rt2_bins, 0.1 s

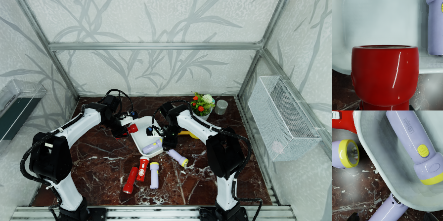R 301 -58 112, -8 29 -95, 99 -4 -10, 59. L 365 152 125, 16 -32 -94, -88 -47 1, 37. Camera -119 -62 880, 64 0 -77, 0 -100 -1

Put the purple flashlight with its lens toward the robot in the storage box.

0 123 120 125 128 129 114 89 128 128 128 128 128 128 255
